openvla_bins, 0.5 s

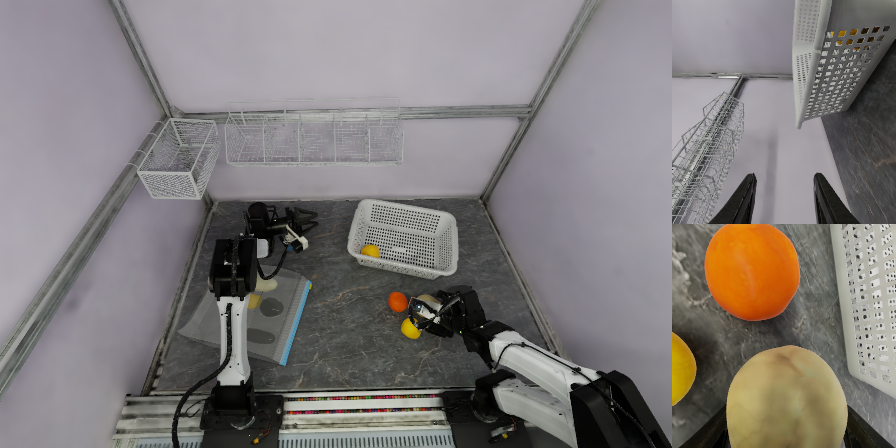R 291 257 891, -22 0 98, 36 -93 8, 78. L -75 -15 988, 97 -19 16, 0 65 76, 43. Camera 886, 0 -64 -77

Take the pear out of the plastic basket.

117 82 91 104 129 165 209 128 128 128 128 128 128 117
